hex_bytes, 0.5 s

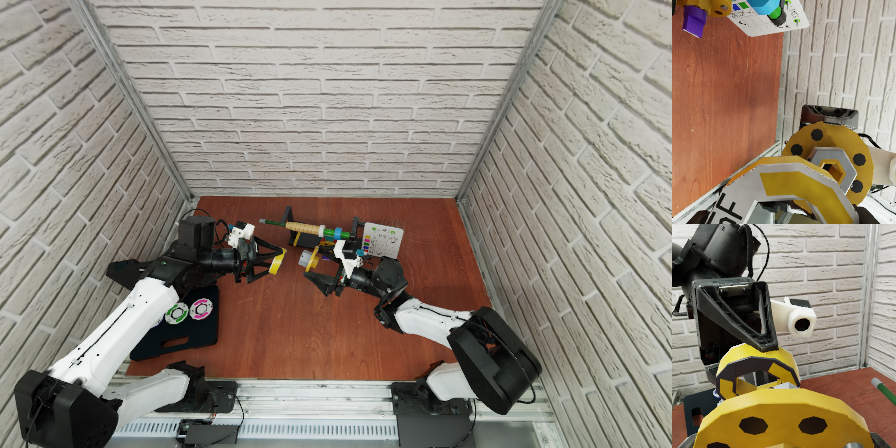R -53 602 366, -94 -16 30, 30 5 95, 76. L -153 604 372, 89 38 26, 36 -93 9, 66. Camera 881, 0 78 63, 100 0 0

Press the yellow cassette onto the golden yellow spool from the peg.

78279D89B89C8358164328018128067F37FC8125C6
